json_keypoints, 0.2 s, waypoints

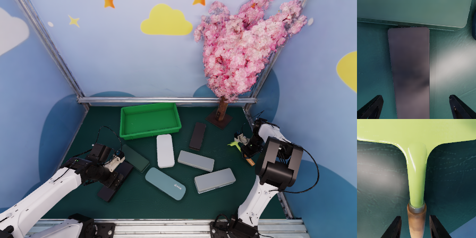R 340 -453 31, -3 -2 -100, 50 -87 0, 39. L 207 236 71, 21 -12 -97, -48 -88 0, 91. Camera -58 -57 808, 65 -2 -76, -1 -100 1
{"right": {"points": [344.3, -450.7, 151.1, 325.5, -427.7, 31.2, 354.9, -478.8, 31.2]}, "left": {"points": [181.0, 249.7, 187.8, 180.1, 187.1, 71.4, 233.4, 284.6, 71.6]}}

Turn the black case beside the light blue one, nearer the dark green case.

{"right": {"points": [342.1, -457.3, 163.2, 328.1, -432.3, 42.9, 357.6, -484.5, 43.6]}, "left": {"points": [180.9, 249.6, 187.8, 180.0, 186.7, 71.3, 233.5, 284.9, 71.6]}}
